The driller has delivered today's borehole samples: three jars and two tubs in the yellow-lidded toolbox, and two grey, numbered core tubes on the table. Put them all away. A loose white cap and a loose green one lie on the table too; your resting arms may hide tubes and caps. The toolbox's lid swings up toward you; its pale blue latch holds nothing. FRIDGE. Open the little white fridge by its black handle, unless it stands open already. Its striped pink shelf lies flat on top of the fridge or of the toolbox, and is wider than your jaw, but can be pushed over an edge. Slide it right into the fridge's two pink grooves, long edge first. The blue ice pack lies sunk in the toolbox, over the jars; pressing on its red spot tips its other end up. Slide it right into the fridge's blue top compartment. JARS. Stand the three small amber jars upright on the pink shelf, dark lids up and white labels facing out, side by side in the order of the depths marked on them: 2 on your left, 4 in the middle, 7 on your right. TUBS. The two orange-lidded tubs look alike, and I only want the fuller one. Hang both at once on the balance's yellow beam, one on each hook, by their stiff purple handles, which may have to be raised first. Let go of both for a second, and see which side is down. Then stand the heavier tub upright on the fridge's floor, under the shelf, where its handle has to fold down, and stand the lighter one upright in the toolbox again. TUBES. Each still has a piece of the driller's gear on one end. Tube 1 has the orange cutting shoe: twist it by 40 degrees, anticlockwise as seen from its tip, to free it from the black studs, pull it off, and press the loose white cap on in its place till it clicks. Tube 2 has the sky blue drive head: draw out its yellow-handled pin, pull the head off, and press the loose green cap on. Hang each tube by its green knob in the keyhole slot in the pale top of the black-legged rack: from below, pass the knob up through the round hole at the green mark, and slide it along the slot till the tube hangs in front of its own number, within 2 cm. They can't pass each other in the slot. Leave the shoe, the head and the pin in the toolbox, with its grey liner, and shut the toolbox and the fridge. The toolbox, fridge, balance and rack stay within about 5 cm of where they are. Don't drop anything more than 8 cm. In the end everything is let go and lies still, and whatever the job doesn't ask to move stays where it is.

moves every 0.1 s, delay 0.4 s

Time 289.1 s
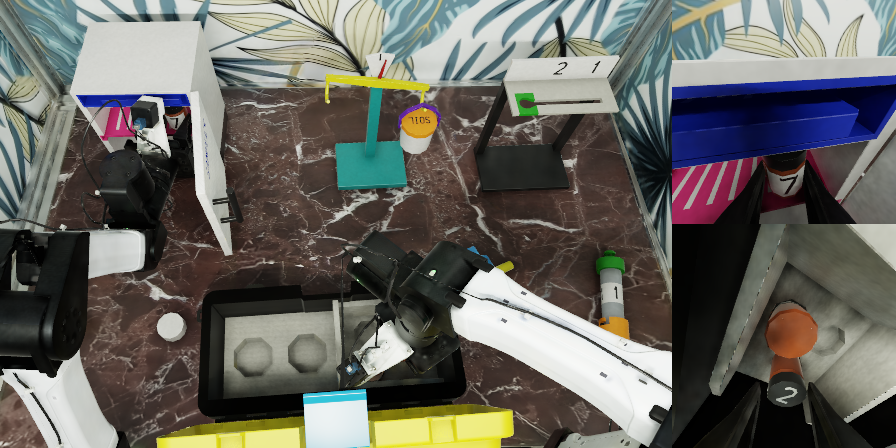C563 R526686298500600500444500583048 L434672392513506599599501487037

R499502502 L503505500
R499500502 L502505500
L501505500
L501505500
L501505499
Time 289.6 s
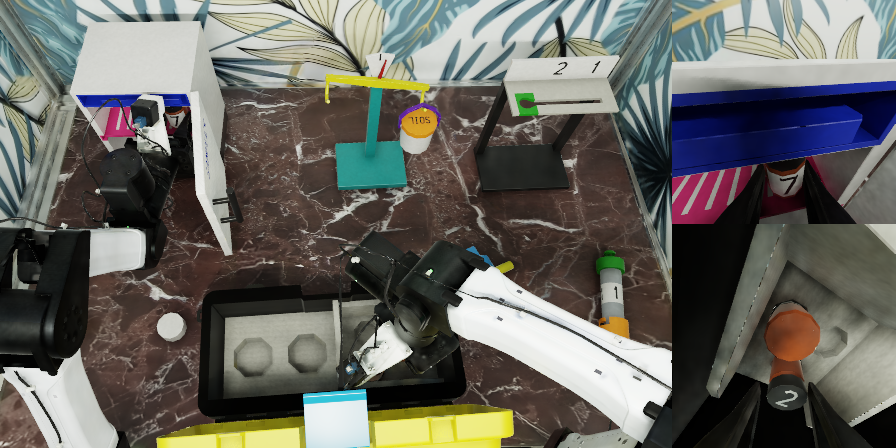C563 R526687298501600499444501583048 L434672393513505599599501487037

L501505499
L501505499
L501505499
L501505499
